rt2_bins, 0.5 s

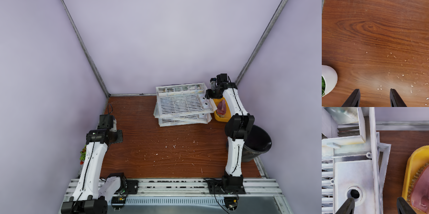R 570 -301 174, 51 10 -85, 7 -99 -8, 56. L 227 327 192, 41 7 -91, 17 -99 0, 41. Camera -112 53 891, 63 2 -78, 0 -100 -2

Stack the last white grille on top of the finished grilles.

0 94 128 154 128 125 127 102 128 128 128 128 128 128 141
